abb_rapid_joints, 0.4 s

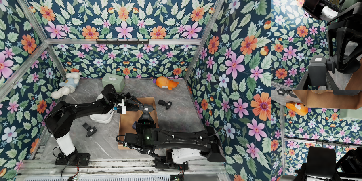R joints 84 66 53 -67 76 -105, 184 -137 249, 97 -6 -25, 4 100 -8, 34. L joints -41 102 62 50 71 53, 223 -97 286, -37 -93 5, -46 13 -88, 30. Camera -157 -83 882, 64 1 -77, 3 -100 1
T_ROB_R: MoveAbsJ [84.4,66.3,52.6,-66.6,75.9,-104.7], vmax, fine, tool0;
T_ROB_R: g_MoveTo 34.3;
T_ROB_L: MoveAbsJ [-41.3,102.4,62.4,49.5,70.7,52.8], vmax, fine, tool0;
T_ROB_L: g_MoveTo 29.6;

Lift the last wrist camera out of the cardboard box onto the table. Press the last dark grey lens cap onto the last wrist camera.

T_ROB_R: MoveAbsJ [84.4,66.5,52.8,-66.8,75.6,-104.6], vmax, fine, tool0;
T_ROB_R: g_MoveTo 0.0;
T_ROB_L: MoveAbsJ [-40.9,101.2,61.5,49.6,72.2,52.6], vmax, fine, tool0;
T_ROB_L: g_MoveTo 0.0;
